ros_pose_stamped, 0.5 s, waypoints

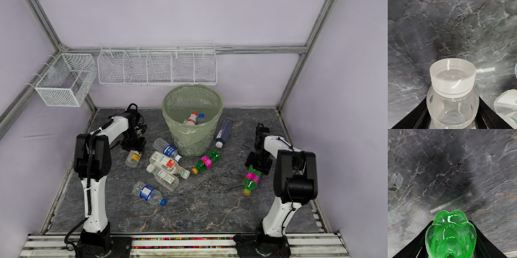R 309 -335 26, -2 0 -100, -48 -88 1, 61. L 425 249 24, -2 0 -100, -20 -98 1, 56. Camera -121 -40 885, 62 0 -78, -1 -100 0
right_pose: {position: {x: 0.3092, y: -0.3346, z: 0.0258}, orientation: {x: 0.969, y: -0.245, z: -0.012, w: 0.003}}
right_gripper: {position: 0.0611}
left_pose: {position: {x: 0.4247, y: 0.2486, z: 0.0236}, orientation: {x: 0.995, y: -0.102, z: -0.010, w: 0.002}}
left_gripper: {position: 0.0556}

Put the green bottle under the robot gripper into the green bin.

right_pose: {position: {x: 0.3231, y: -0.3114, z: 0.0909}, orientation: {x: 0.976, y: -0.212, z: 0.033, w: -0.024}}
right_gripper: {position: 0.0553}
left_pose: {position: {x: 0.4280, y: 0.2354, z: 0.0886}, orientation: {x: 0.990, y: -0.137, z: 0.018, w: 0.006}}
left_gripper: {position: 0.0499}
